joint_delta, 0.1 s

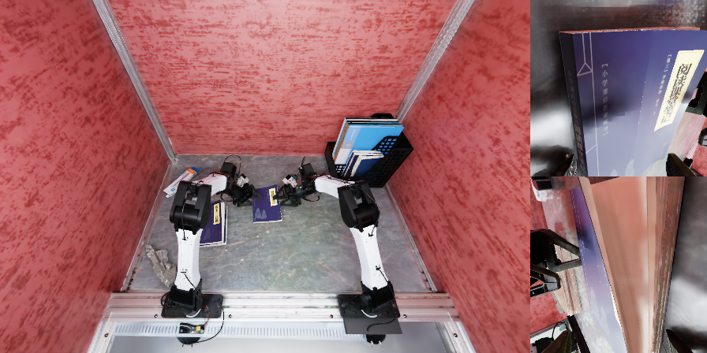R joints 19 139 97 -30 -56 26, 424 -10 35, -9 84 -54, 1 -54 -84, 59. L joints -10 128 87 -34 45 -23, 426 103 34, 5 -72 -69, 8 -69 72, 59. Camera -119 62 883, 63 -1 -78, 0 -100 1

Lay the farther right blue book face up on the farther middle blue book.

R519474522462494500501 L484476516463528504501
